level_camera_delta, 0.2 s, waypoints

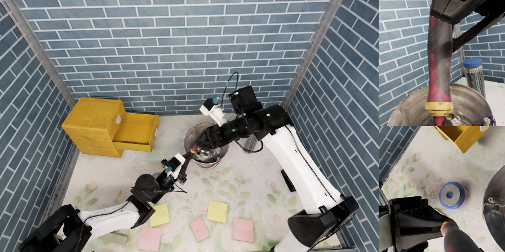R 41 529 384, -74 66 15, 58 51 64, 52. L -5 603 373, 67 -17 72, 74 23 -63, 8. Camera 861, -1 76 65, 100 1 0

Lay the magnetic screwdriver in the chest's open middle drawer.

R497496502503498502501 L500487495503503495492
